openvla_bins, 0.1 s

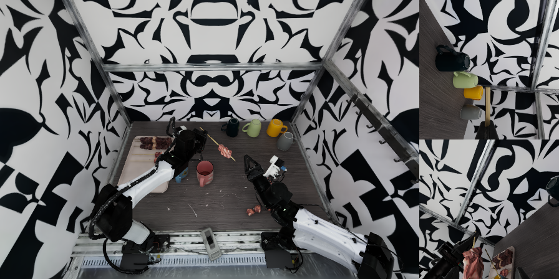R 161 84 737, -35 -79 50, 44 34 83, 52. L -20 -32 830, 43 -52 74, 22 -74 -64, 3. Camera 909, 1 -62 -78

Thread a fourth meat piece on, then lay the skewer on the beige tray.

132 132 130 123 131 124 140 122 129 128 126 125 127 0
